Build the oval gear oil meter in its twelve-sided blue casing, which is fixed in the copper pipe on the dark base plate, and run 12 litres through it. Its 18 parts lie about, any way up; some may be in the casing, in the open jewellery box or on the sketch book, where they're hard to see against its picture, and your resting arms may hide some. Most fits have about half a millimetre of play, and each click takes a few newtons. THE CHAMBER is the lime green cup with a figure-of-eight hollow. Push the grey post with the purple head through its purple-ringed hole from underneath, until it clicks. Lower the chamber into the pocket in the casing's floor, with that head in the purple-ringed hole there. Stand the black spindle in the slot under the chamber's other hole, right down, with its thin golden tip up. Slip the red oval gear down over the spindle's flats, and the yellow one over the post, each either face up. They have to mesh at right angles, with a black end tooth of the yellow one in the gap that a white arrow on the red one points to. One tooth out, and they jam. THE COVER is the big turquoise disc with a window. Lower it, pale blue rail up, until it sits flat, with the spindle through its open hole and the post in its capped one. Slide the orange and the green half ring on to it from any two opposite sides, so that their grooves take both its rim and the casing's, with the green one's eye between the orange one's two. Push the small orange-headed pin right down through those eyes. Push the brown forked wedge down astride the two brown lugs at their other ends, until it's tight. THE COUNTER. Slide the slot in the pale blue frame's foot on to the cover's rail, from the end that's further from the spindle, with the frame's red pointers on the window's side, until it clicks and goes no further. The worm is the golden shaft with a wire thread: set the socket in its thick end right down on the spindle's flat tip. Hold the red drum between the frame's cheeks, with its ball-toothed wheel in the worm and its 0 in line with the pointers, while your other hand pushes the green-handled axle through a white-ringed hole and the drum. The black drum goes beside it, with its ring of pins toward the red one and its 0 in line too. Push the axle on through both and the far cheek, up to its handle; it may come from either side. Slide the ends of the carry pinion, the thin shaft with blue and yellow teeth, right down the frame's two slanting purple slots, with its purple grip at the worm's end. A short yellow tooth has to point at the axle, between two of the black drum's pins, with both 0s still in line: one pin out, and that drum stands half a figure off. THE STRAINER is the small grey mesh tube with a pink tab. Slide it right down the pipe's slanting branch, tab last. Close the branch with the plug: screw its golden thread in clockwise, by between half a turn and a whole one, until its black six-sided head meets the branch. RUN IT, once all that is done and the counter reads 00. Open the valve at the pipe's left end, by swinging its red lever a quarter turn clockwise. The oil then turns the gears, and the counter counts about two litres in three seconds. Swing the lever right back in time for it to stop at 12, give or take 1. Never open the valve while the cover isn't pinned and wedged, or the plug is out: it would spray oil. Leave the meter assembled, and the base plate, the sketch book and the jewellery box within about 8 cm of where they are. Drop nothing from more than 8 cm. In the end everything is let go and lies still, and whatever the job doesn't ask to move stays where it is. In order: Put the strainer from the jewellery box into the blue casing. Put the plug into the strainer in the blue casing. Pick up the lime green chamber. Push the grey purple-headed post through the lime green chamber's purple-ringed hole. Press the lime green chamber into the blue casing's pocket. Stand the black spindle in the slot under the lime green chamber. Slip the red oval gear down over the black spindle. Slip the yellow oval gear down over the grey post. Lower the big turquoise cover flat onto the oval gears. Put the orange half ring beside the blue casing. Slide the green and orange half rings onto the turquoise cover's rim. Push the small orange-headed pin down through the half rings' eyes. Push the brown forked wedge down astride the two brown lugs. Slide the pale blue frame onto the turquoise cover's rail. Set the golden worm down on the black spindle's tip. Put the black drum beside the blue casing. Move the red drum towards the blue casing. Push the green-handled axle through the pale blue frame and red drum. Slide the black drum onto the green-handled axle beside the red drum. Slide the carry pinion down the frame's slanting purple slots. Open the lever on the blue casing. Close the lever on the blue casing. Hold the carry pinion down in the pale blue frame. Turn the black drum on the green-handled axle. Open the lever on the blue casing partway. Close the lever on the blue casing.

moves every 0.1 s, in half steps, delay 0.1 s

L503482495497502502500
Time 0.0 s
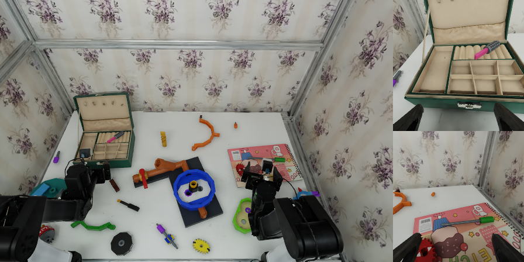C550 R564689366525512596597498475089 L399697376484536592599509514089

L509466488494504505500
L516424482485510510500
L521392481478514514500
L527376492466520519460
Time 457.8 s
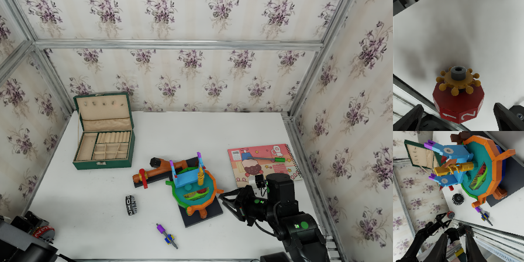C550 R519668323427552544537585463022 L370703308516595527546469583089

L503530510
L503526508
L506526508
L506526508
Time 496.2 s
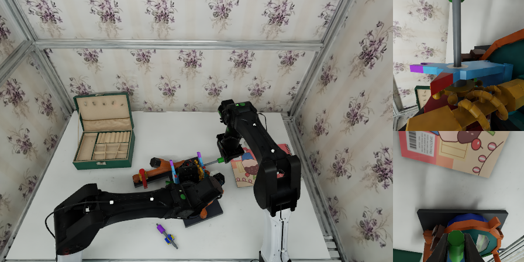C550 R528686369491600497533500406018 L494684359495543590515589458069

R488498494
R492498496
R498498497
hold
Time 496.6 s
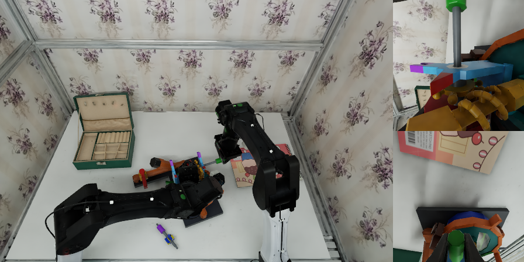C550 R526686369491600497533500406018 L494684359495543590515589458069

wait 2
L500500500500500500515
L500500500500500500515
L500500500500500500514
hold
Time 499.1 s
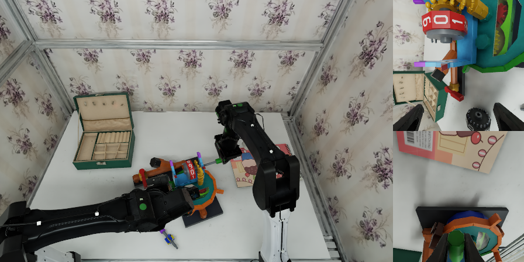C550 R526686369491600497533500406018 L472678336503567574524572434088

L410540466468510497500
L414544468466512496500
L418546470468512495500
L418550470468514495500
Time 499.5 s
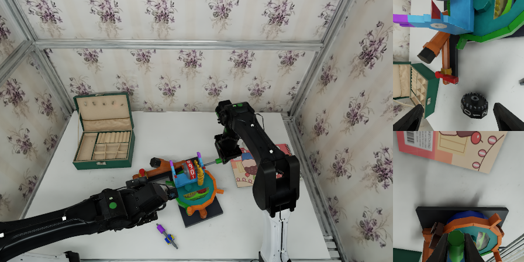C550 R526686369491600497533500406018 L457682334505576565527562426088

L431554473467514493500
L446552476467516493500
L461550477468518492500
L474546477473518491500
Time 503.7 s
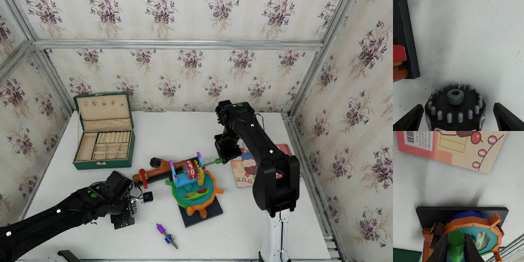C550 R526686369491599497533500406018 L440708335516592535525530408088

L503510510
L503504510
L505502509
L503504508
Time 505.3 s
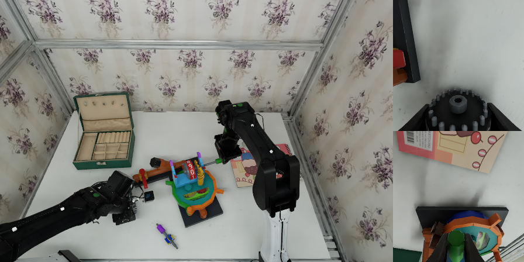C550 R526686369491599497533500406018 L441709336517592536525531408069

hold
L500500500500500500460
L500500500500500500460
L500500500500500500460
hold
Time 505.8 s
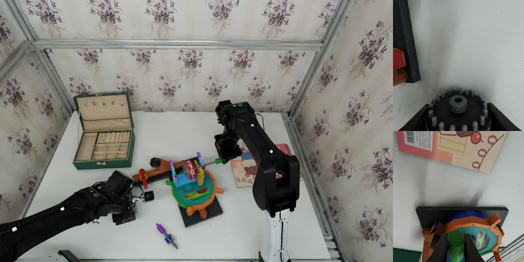C550 R526686369491599497533500406018 L441709336517592536525531408069

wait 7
L499480498
L499460498
L492430493507506499490
L488400491519512498490
L497374487530518497490
L508364481536520500490
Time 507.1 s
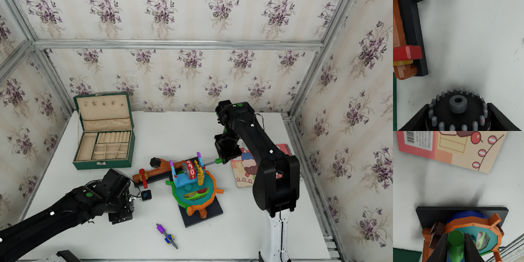C550 R526686369491599497533500406018 L440701335519590539523534409069

L530366479537518502490
L547372479537516504490
L562382485535510503490
L569388494535500503490
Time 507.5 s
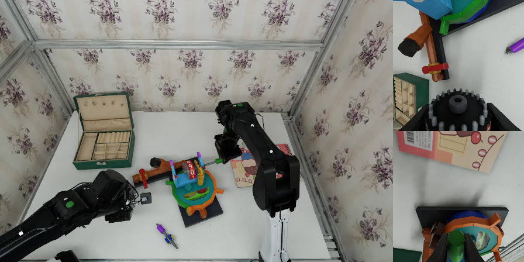C550 R526686369491599497533500406018 L447682331527582551510550414069

L578398505536492500490
L584404510534488498490
L578416515533484497490
L572422520532480495490
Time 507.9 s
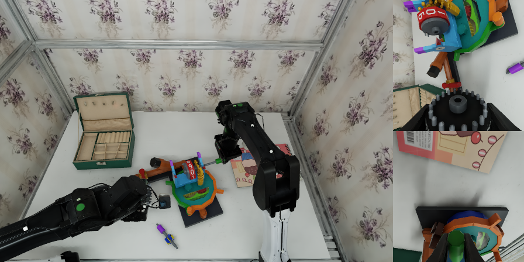C550 R526686369491599497533500406018 L463669329528575560503562422069

L563430522531480494490
L564436523531480494490
L570438524531480494490
L571440523529480492490
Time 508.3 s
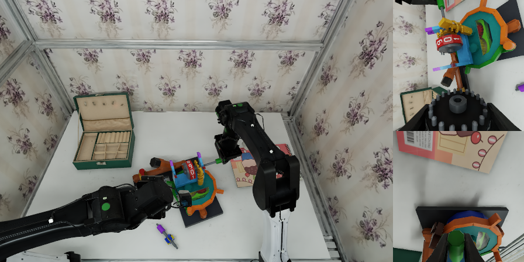C550 R526686369491599497533500406018 L475664330524568569505571429069

L575448530531478494490
L572458537535474496490
L565462538533474497490
L541478542533470497490
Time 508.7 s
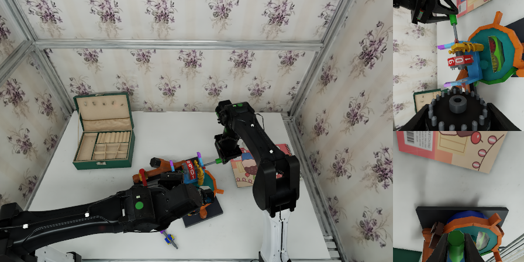C550 R526686369491599497533500406018 L488662334517561578506578438069

L518482542530470497490
L505486542529472498490
L504482538528476496490
L503474530522480493490
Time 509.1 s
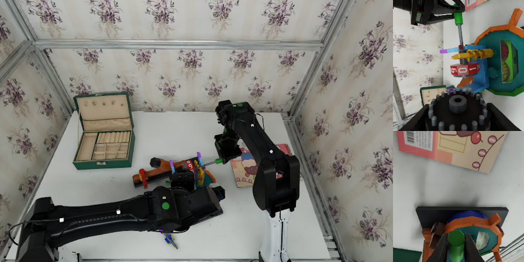C550 R526686369491599497533500406018 L493666339507554584507584446069

L498472527521482491490
L494472525518484491490
L492476522517486492490
L490482520516486495490
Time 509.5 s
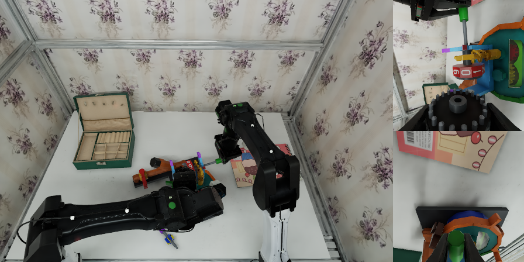C550 R526686369491599497533500406018 L493667341502550587510586450069

L490488520515486496490
L489494519514486499490
L488494517514488499490
L490492513512490499490
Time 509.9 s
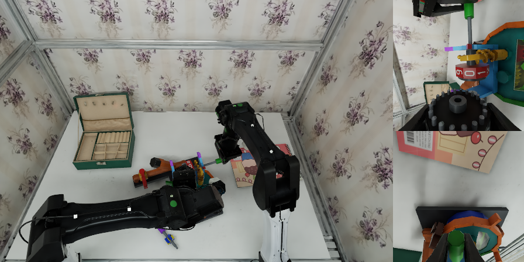C550 R526686369491599497533500406018 L492668343500548588511587452069

L492488509512492499490
L493484508510492497490
L493486508510492497490
L493486508510492497490
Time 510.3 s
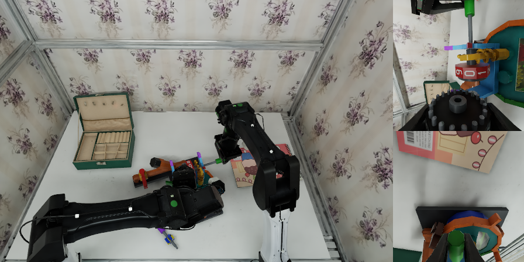C550 R526686369491599497533500406018 L492668344499547588512588453069

L495488507509494498490
L497490505507496499490
L498494504
hold
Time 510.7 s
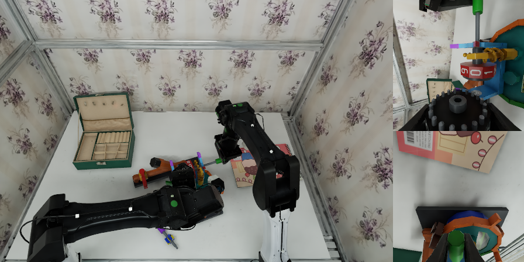C550 R526686369491599497533500406018 L491666345497544590514589457069

hold
hold
hold
L497512505
L494520512
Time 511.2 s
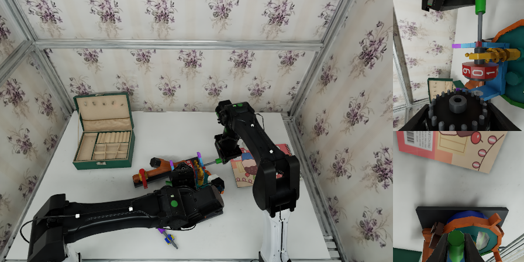C550 R526686369491599497533500406018 L491666345497543590514590458069

L493526513
L494522512
L499514508
L502512506
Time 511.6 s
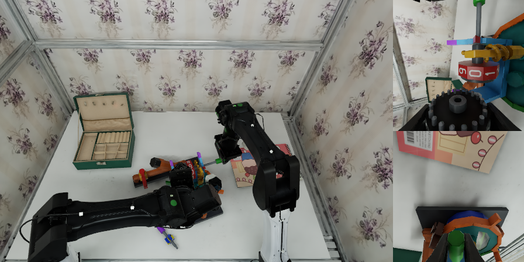C550 R526686369491599497533500406018 L489670347495542590514590459069

L502510506
L502512506
L501514504
L501510502
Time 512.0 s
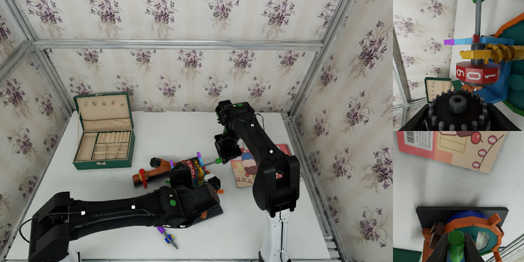C550 R526686369491599497533500406018 L488672349495542591514590459069

L504504499
L506500498496504498490
L505500496496504498490
L505500496496504498490
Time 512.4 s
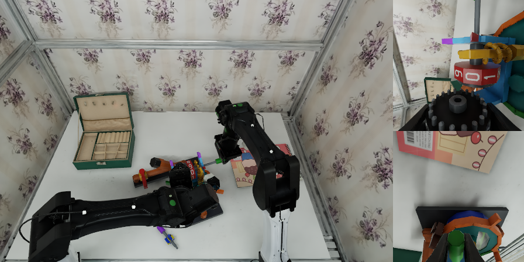C550 R526686369491599497533500406018 L488673349494541591514590460069

L505500496496504498490
L505500496
L505500496
L503498498
L502496499
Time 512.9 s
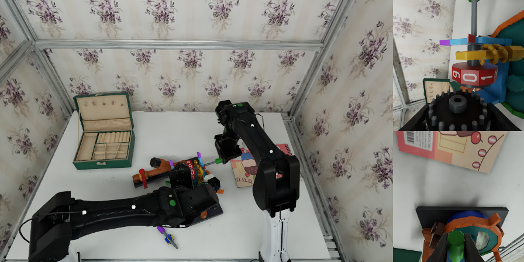C550 R526686369491599497533500406018 L489674349496543590514590458069

L500496500
L499494498
L500494500
L500494500
L499494498
L499494498
L500494500
L500494500
L499494498
L500496500
hold
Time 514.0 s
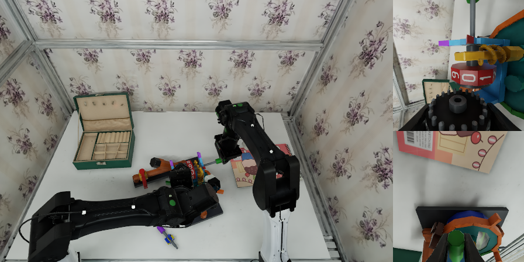C550 R526686369491599497533500406018 L489673349496543590514589457069

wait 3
L498502501
L500504503
L498504504
L498506504
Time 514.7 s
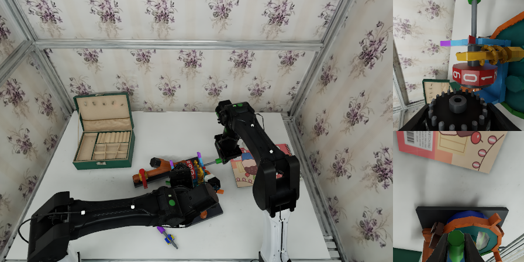C550 R526686369491599497533500406018 L489673349497543590515589458069

L495510504
L494512505
L492514506
L491514507
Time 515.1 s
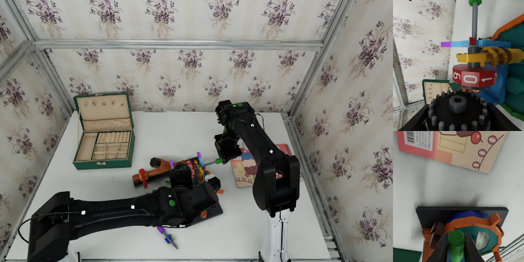C550 R526686369491599497533500406018 L489673349497543590515589458069

L492514506
L494514505
L494512505
L494512505
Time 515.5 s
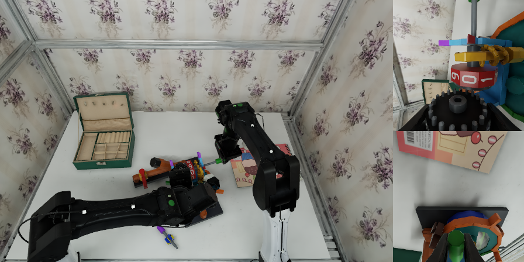C550 R526686369491599497533500406018 L489674350497543590515590458069

L494514505
L495512507
L495516507
L495518509
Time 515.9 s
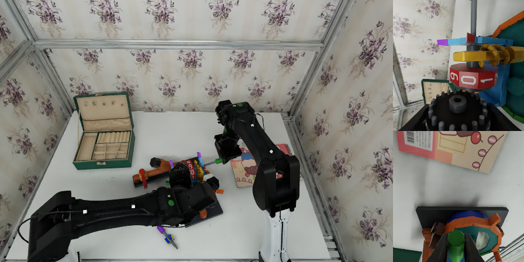C550 R526686369491599497533500406018 L488675350496542590515590459069

L495520507
L497518505
L498516504
L497518505
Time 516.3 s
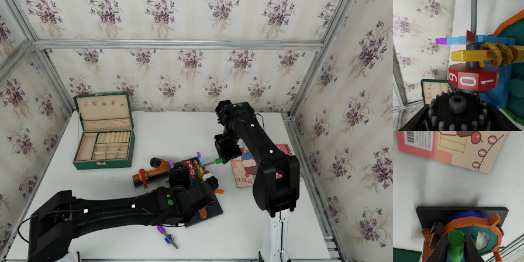C550 R526686369491599497533500406018 L488676351496542591515590459069

L497518505
L497518505
L498520507
L496524508
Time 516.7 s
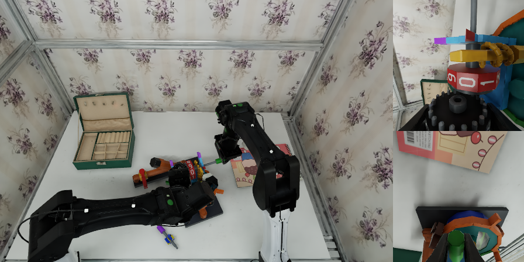C550 R526686369491599497533500406018 L487677352496542591516590459069

L496526508
L498524507
L499522506
L499522506
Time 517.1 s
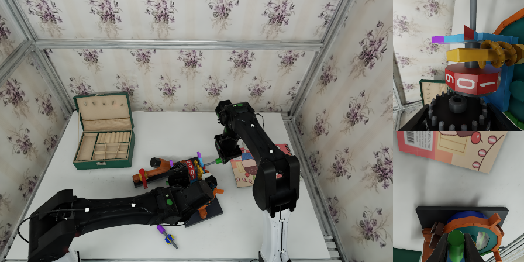C550 R526686369491599497533500406018 L487678353496542591516590459069

L498524504
L497526505
L498528507
L497532510
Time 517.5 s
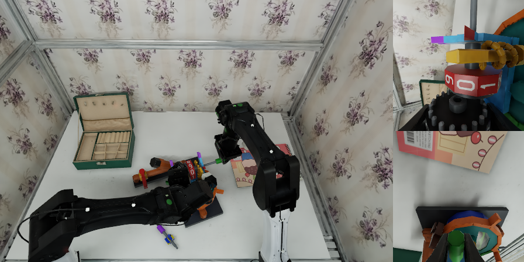C550 R526686369491599497533500406018 L487678353497542591516590459069

L497534510
L497536510497502505490
L497538510497502505490
L499538511497502505490
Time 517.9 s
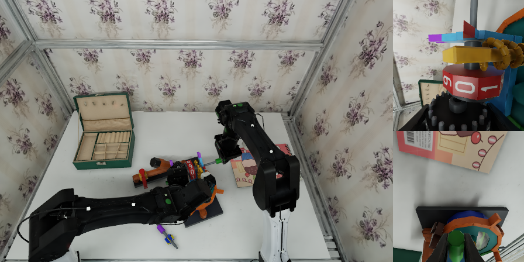C550 R526686369491599497533500406018 L486679354497542591517590460069

L499536508497502505490
L501534507497502505490
L501534504495502507490
L502532503495502507490
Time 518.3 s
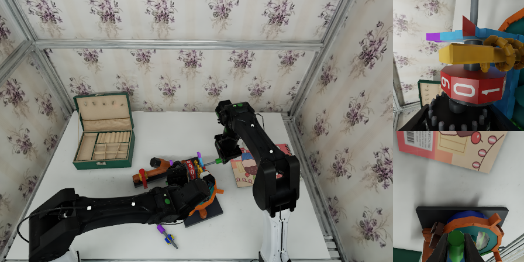C550 R526686369491599497533500406018 L486680355497541591517590460069

L501532502495502507490
L500532503495502507490
L500530503495502507490
L501526502497502505490
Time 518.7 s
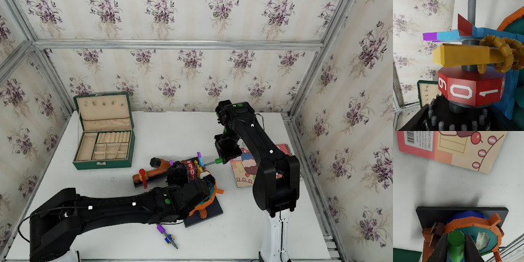C550 R526686369491600497533500406018 L486681356497542591516590459069

L502514499
hold
L500496500
L500496500
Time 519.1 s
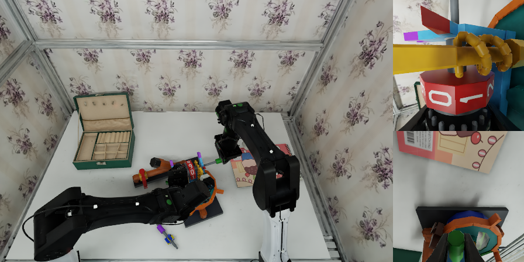C550 R526686369491600497533500406018 L486684356497543590514590458069

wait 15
R493500498
R489500496
R486500495
R486500495
R486502495
R489502496
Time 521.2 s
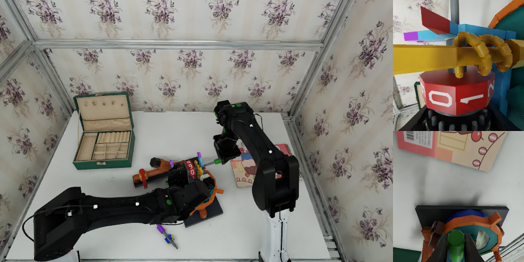C550 R525686368491600497533500406018 L486684356497543590514590458069

R489500496
R489500496
R485500494
R481502492
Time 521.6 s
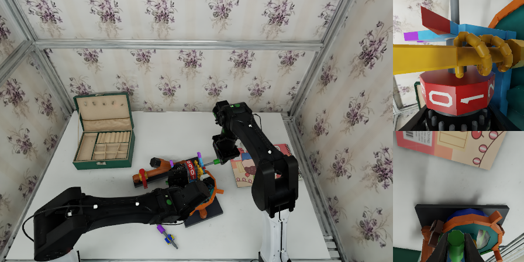C550 R524686368491600496533500406018 L486684356497543590514590458069

R479502493
R478502492
R477502490
R480502490
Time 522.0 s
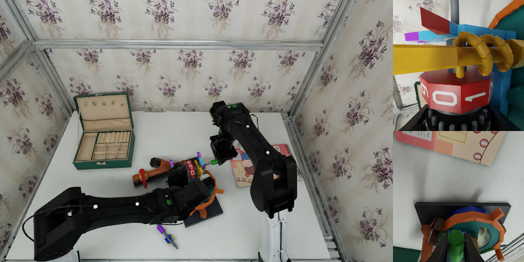C550 R522686367491600497533500406018 L486684356497543590514590458069

R480502490
R480502490
R480502490
R483502491
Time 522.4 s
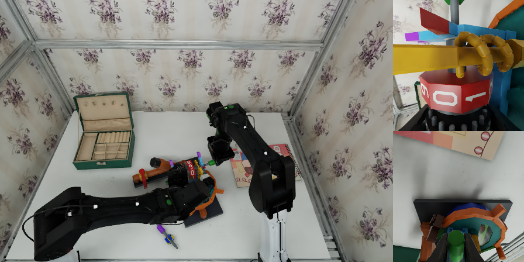C550 R519686366491600497533500406018 L486684356497543590514590458069

R485502491
R487502493
R487502493
R487502493
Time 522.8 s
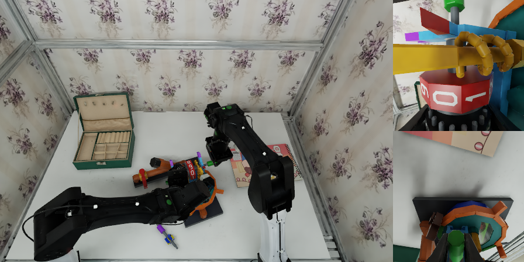C550 R518686366491600497533500406018 L486684356497543590514590458069

R488502494
R488502494
R487502493
R483502491
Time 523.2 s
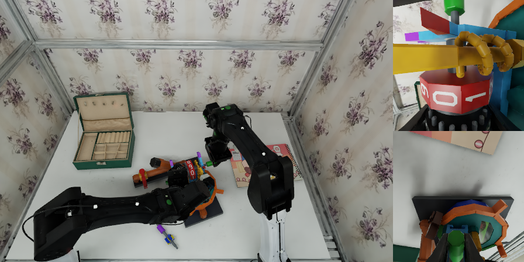C550 R517686366491600497533500405018 L486684356497543590514590458069

R478502492
R477502490
R477502490
R474502490
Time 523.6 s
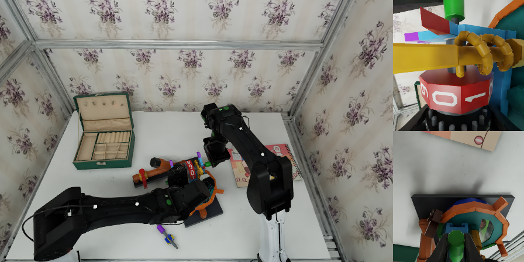C550 R516686365491600497532500405018 L486684356497543590514590458069

R474502490
R475502491
R500500500500500500490 L500500500
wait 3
R493502498
R486502495
R482504494
R479504493
R477504493
R473504491500498503490
R466504489498496504490
R462502487498496507490
R462502487498496507490
R455502485496496508490
R451502483496494511490
R447502481497494512490
R447502481497494512490
R447502481497494512490
R447502481497494512490
R447502481497494512490
R447502481497494512490
R447502481497494512490
R447502481497494512490
R447502481495494514490
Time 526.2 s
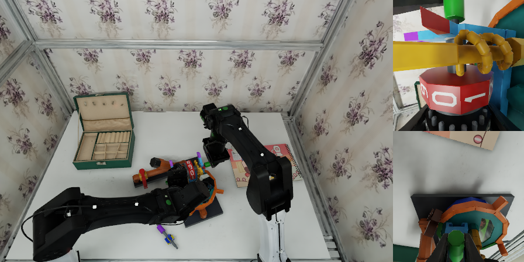C550 R515685365491600497532500405018 L486684356497543590514590458069

R452502484496494511490
R458502485497494510490
R463502488496494508490
R468504492498496507490
R475504494499496506490
R479504496498496504490
R484504500
R490504500501496502490
R491504502
R492506499
R490506497
R492506496
R492504493
R492504493
R494500492
R492500493
R492498493
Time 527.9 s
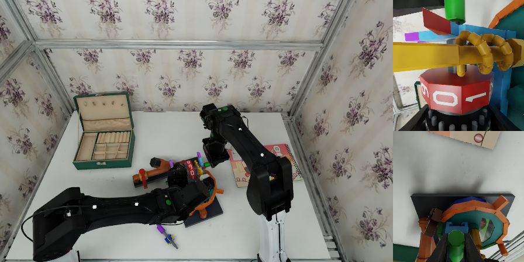C550 R515685365491600497532500405018 L486684356497543590514590458069

R492496496
R490496497
R489496499
R490498500
R488500501
R488502501
R488502501
R489504499
R489504499
R489502496
R489502496
R489504496
R489504496
R489504496
R490504497
R492502496
R493502498
R496502498
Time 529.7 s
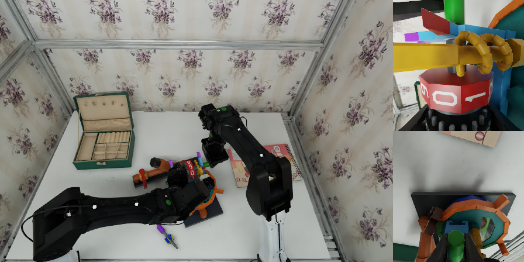C550 R514685364491600497533500405018 L486684356497543590514590458069

hold
hold
hold
hold
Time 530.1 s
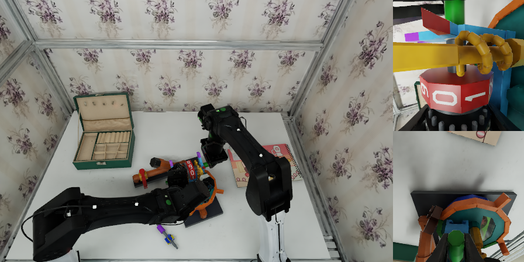C550 R513686364491600497533501406018 L486684356497543590514590458069

hold
R498502497
R492502496499500498490
R488502494497500500490
R482500494497500502490
R477500490497498505490
R477500490497498505490
R471500489495498507490
R466500486495496509490
R460500485493496511490
R460500485493496511490
R462500484493496511490
R462500484493496511490
R463500486495496509490
R463500486495496509490
R463500486493496511490
R463500486493496511490
R462500484493496511490
R482500494497498505490
R500500500500500500490
R503500500
R502500499500500500517
R500500500500500500517
R500500500500500500515
R509500505
